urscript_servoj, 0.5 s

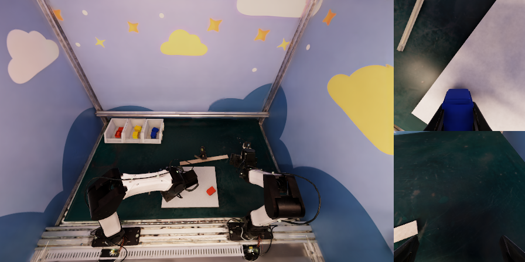R joints -1 84 29 18 8 8, 368 -337 60, 77 -16 -62, -22 -97 -2, 97. L joints -62 101 66 -58 -19 -99, 181 74 50, 26 21 -94, 60 -80 -2, 31. Camera -156 -26 891, 67 -5 -74, -4 -100 3
servoj([-0.0187, 1.4722, 0.5064, 0.3181, 0.1425, 0.1347]) # right
rq_move(1) # right
servoj([-1.0831, 1.7664, 1.1544, -1.0080, -0.3254, -1.7297]) # left
rq_move(173) # left

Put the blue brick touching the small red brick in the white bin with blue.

servoj([-0.8801, 1.6987, 1.2169, -0.9861, -0.3886, -1.3858]) # left
rq_move(186) # left
